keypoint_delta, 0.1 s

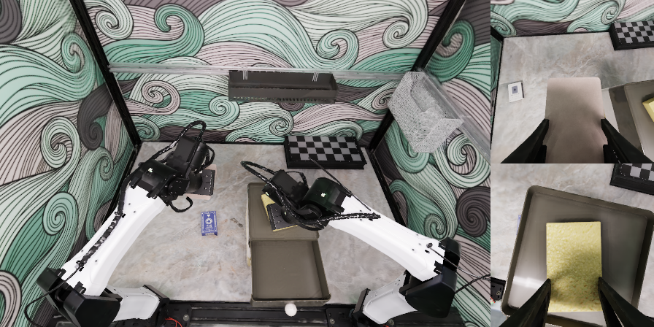R 123 645 369, -11 89 44, 97 -1 26, 62. L -115 587 445, 12 78 61, 99 -5 -13, 58. Camera 877, 2 75 66, 100 -2 0

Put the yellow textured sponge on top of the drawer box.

R501497499502497502494498500 L500500500495500501505500499
